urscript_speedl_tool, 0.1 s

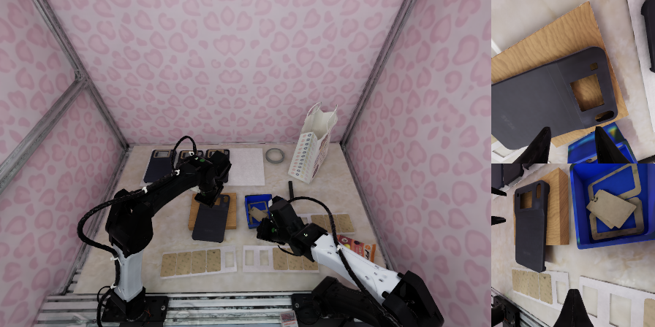R 46 777 341, -52 75 41, 82 57 2, 0. L -134 783 463, 0 99 13, 42 -12 90, 46. Camera 890, 0 77 64, 100 0 0

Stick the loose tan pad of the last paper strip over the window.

speedl(in_tool([-0.242, -0.073, 0.120, 0.58, -0.51, 0.43]), a=5) # right
rq_move(255) # right
speedl(in_tool([-0.224, -0.208, -0.035, -0.05, 0.17, 1.67]), a=5) # left
rq_move(129) # left
